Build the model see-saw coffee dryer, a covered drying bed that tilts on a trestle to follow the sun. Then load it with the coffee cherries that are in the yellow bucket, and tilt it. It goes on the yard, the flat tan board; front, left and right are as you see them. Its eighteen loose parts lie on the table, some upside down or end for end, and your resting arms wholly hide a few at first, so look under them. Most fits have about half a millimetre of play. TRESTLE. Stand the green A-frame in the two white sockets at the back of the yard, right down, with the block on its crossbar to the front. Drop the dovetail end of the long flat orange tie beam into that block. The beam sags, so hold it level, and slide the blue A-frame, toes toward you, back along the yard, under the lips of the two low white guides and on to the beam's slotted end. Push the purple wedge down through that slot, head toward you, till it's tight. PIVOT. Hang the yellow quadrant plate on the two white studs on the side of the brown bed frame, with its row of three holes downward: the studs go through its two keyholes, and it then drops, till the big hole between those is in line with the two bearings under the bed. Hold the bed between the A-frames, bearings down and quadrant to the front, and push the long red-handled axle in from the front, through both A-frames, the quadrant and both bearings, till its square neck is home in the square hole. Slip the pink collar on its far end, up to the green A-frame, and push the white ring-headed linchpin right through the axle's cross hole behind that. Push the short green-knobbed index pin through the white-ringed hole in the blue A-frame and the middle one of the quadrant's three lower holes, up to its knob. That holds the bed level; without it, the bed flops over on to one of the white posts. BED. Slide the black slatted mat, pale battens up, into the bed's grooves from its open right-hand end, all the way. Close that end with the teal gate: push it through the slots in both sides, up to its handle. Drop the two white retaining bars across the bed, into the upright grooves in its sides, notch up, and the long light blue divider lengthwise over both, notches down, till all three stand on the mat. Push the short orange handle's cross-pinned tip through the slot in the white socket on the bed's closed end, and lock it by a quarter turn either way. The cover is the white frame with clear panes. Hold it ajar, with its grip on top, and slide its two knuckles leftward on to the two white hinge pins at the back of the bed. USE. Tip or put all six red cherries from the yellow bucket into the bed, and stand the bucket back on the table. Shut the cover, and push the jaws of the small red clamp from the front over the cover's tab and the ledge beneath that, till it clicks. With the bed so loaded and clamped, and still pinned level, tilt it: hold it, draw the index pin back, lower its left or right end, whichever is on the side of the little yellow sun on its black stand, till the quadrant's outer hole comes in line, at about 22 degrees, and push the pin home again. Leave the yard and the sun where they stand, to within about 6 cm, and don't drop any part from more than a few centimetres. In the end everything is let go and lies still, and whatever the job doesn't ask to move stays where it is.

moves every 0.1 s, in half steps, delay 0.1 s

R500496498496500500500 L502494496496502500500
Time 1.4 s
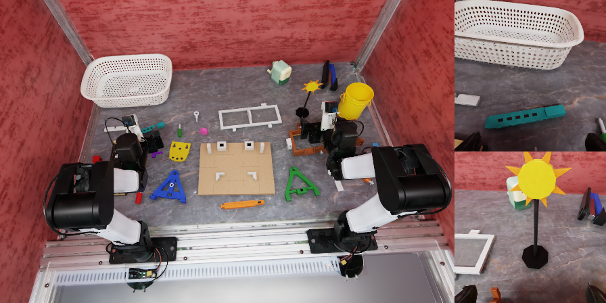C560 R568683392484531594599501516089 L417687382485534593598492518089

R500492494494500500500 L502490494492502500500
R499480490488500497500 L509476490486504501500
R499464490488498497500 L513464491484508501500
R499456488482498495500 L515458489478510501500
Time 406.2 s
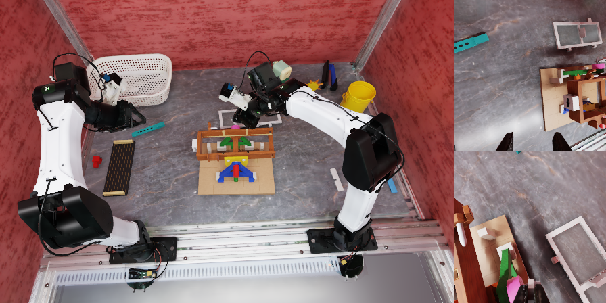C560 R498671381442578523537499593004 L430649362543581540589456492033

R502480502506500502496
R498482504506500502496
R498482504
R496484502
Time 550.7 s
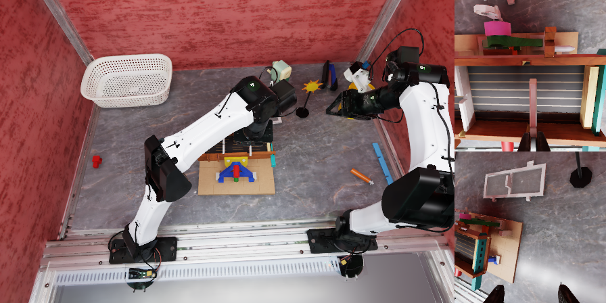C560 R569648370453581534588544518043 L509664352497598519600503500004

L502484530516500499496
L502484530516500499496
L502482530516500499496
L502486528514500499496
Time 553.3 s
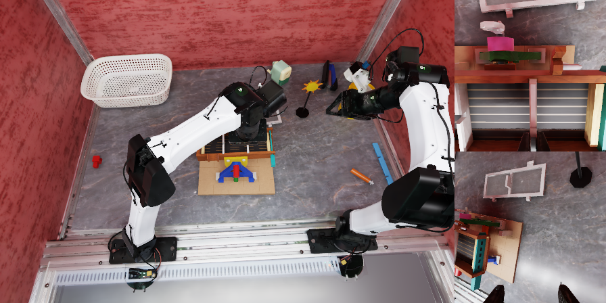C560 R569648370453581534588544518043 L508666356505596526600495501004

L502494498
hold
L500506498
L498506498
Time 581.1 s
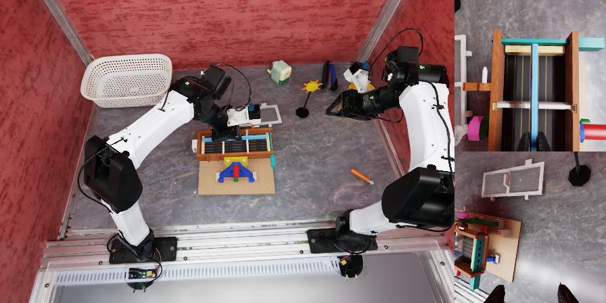C560 R569649370454582533589543518042 L502665358554584502504500400005

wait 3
L500506502
L500510502500500498495
L502514500
L502518498
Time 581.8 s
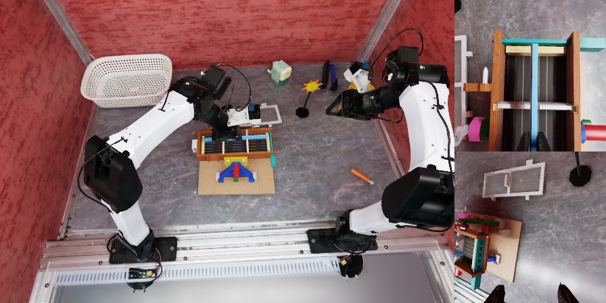C560 R569648370453582533588543518042 L502666359554584502504500400005

L502514498
L502512500500502496495
L502506500
hold
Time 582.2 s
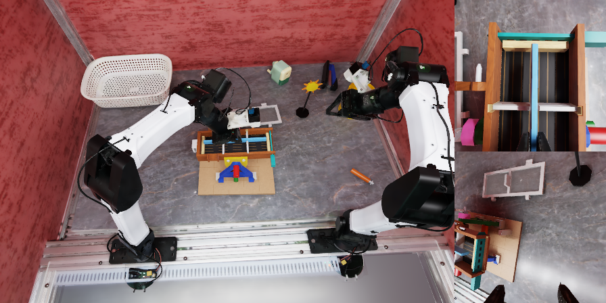C560 R569649370453582533588543518042 L502669358554584502504500400005

L504498498
L504498496
L504498496
L502498494
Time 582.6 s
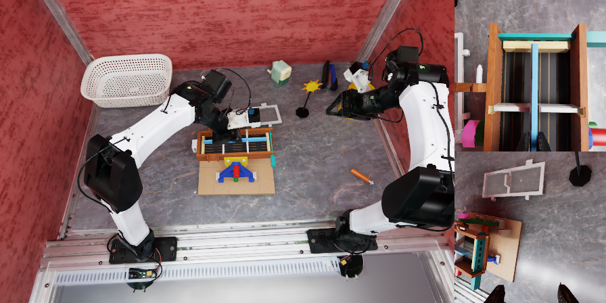C560 R569649370453582533588543518042 L502669359554584502503501400005

L502498494
L502498496
L502496498
L502496500
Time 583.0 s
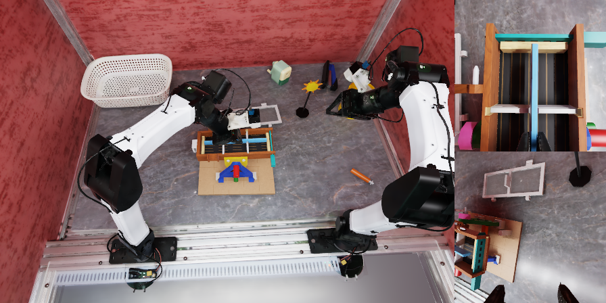C560 R569648370453582534588543518042 L502669358555584501503500400005

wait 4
L498496502
L496494502500498498495
L496494502
L496494502
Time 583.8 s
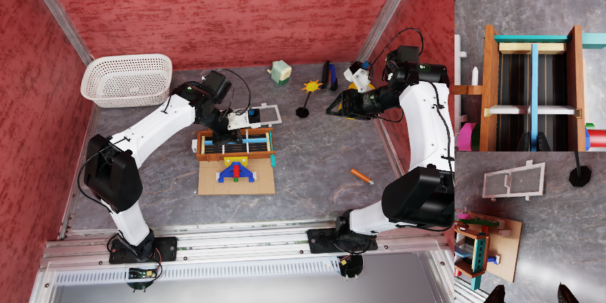C560 R569648370453582534588543518042 L503669358555583501502500400005

L498496502
L498496502
hold
hold
hold
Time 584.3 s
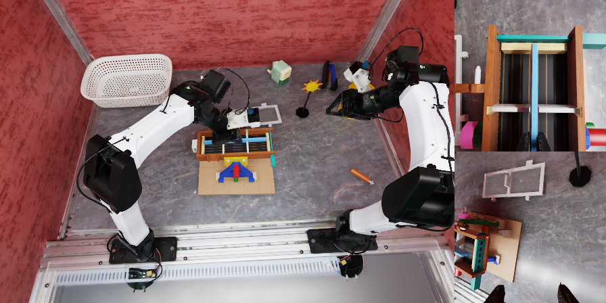C560 R569648370453582534588543518042 L502668358556583501503500400005

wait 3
L502504498
L502506498
L502508498
L502510498
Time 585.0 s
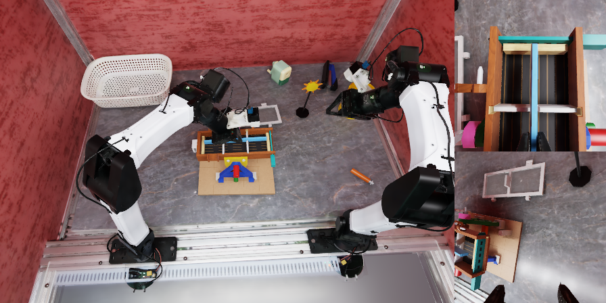C560 R569648370453582534588543518042 L502668359556583502503500400005

L502512496
L502512496
L502516496
L502516496
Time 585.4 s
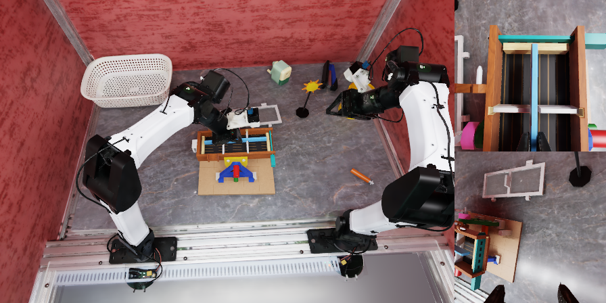C560 R569648370453582534588543518042 L502669359556583502503500400005

L502516496
L502516496
L502514498
L502514498
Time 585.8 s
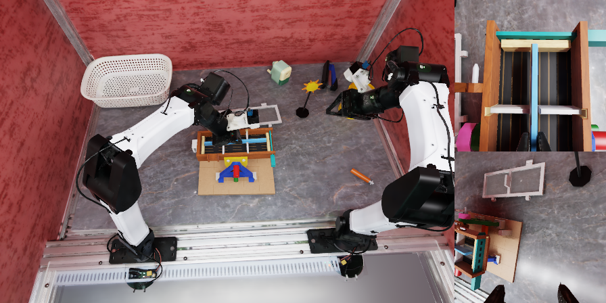C560 R569648370453582533588543518042 L502671359556583502503500400005

L502514498
L502518496
L502518496
L502518496
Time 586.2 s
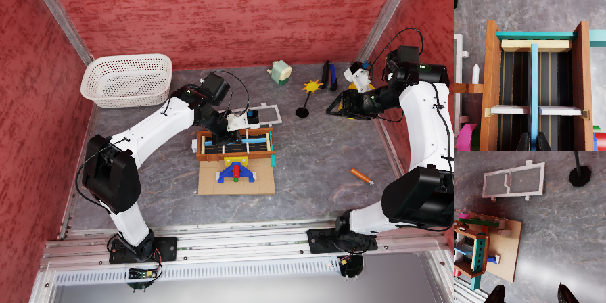C560 R569648370453582533588543518042 L502671359557582503503501400005

L502520496
L500500500500500500495
L500500500
hold
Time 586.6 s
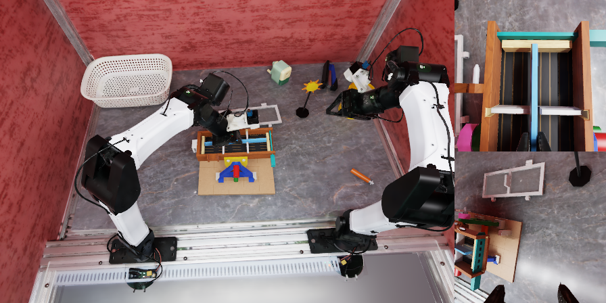C560 R569648370453582533588543518042 L502671359557582503503501400005

hold
L500500498
L500500496496502502495
L500500494
L500500494
L500502494
L500504494
L500506496
L500508496
L498510496
L500512496
L500514496
L500516496
L500518496
L500520496
L500520496
L500500500500500500495
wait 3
L500498498498500502495
L500496498496502502495
L500494496
L500496496
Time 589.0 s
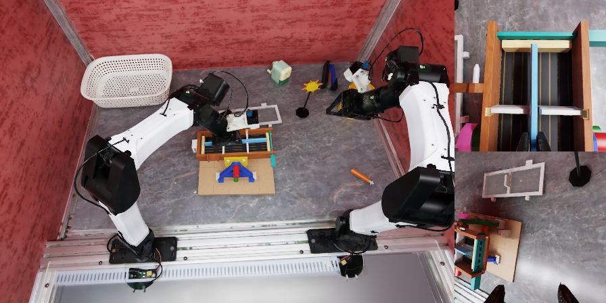C560 R569648370453582533588543518042 L502671359557582503503502400005

hold
hold
hold
hold
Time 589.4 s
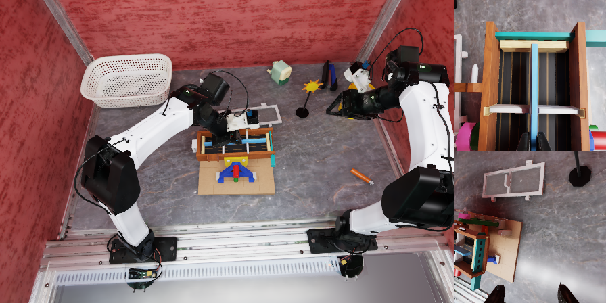C560 R569648370453582533588543518042 L502670358557582502503501400005

hold
hold
L500504500
L500506500
